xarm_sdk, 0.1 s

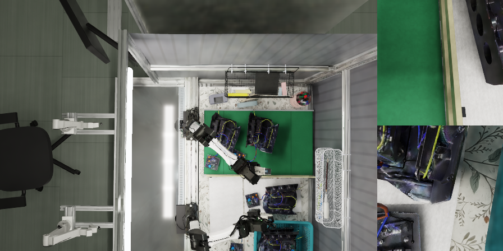R 410 -242 160, 56 7 -83, 19 -98 5, 67. L 401 23 195, 67 -17 -72, -7 -98 17, 39. Camera 19 247 1993, -2 3 -100, 100 0 -2
right.set_servo_cartesian([409.6, -241.9, 160.0, 176.6, -34.2, 13.0])
right.set_gripper_position(622)
left.set_servo_cartesian([401.0, 23.2, 194.9, 166.9, -42.4, 5.0])
left.set_gripper_position(360)

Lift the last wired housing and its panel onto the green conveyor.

right.set_servo_cartesian([383.3, -228.2, 148.8, 177.8, -33.6, 12.4])
right.set_gripper_position(628)
left.set_servo_cartesian([415.9, -5.4, 179.4, 164.4, -43.6, 10.2])
left.set_gripper_position(361)
